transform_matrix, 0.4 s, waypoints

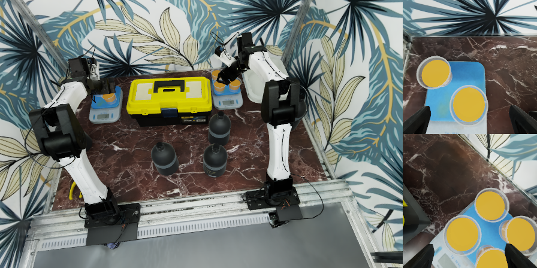R 551 -197 143, 45 42 -79, 73 -68 5, 80. L 541 362 143, 68 1 -73, 1 -100 0, 90. Camera -181 -28 852, 51 -4 -86, -10 -99 -2
right matrix: 0.520 0.728 0.446 0.551 0.595 -0.683 0.422 -0.197 0.613 0.046 -0.789 0.143; gripper: 0.080
left matrix: 0.733 0.010 0.680 0.541 0.004 -1.000 0.010 0.362 0.680 -0.005 -0.733 0.143; gripper: 0.090

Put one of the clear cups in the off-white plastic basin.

right matrix: 0.518 0.757 0.398 0.545 0.608 -0.653 0.451 -0.188 0.602 0.009 -0.799 0.137; gripper: 0.079
left matrix: 0.761 0.000 0.649 0.538 -0.003 -1.000 0.003 0.365 0.649 -0.004 -0.761 0.138
